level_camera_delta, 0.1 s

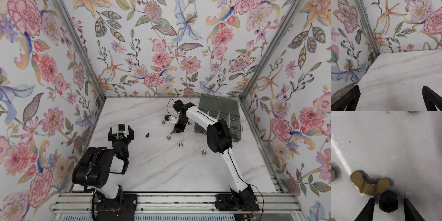R 88 873 561, -15 99 6, 36 0 93, 42. L -272 747 488, -29 5 96, 94 23 27, 95. Camera 890, 0 77 64, 100 0 0

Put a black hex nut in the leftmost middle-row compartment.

R500500500500500500458 L500500500500500500500
